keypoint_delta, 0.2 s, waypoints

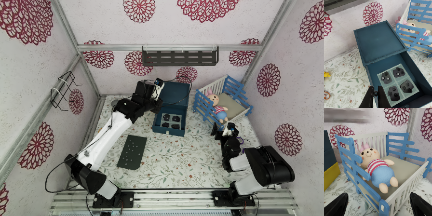R 368 739 478, 14 4 99, 99 1 -14, 94. L -19 543 497, 38 59 71, 85 7 -52, 6. Camera 882, 0 77 64, 100 0 0

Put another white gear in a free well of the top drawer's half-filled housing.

R500500500 L547508512501517480512520476
